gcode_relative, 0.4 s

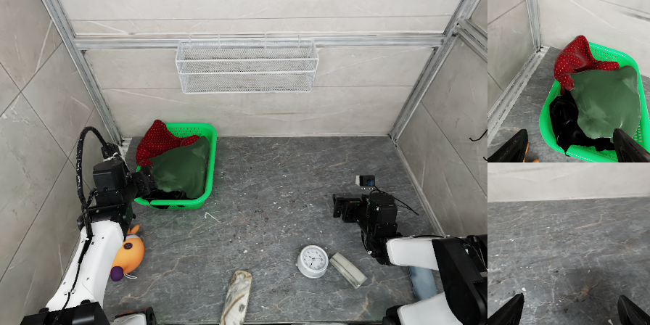R 378 -275 100, 90 7 -44, 4 -100 -6, 91. L 373 371 228, 85 14 -51, 25 -96 15, 83. Camera -118 61 860, 65 0 -76, -1 -100 -1

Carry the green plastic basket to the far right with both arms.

T1 G91 G1 X42.2 Y103.9 Z20.5 A4.7 B5.7 C1.3 S69.8
T2 G91 G1 X22.6 Y27.7 Z-16.6 A-6.8 B11.2 C-8.0 S38.2
